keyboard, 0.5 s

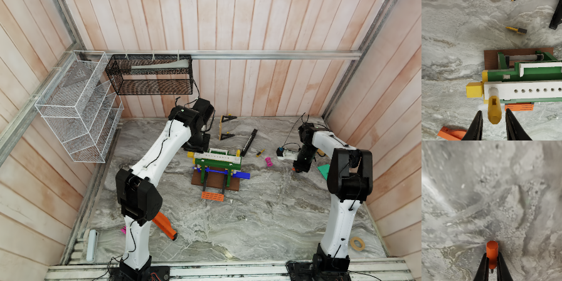R 399 874 540, 1 100 -1, 46 0 89, 10. L -51 686 514, 3 96 27, 98 2 -18, 26. Camera 887, 0 78 63, 100 0 0

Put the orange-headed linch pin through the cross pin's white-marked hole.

R> r27 w2 x10
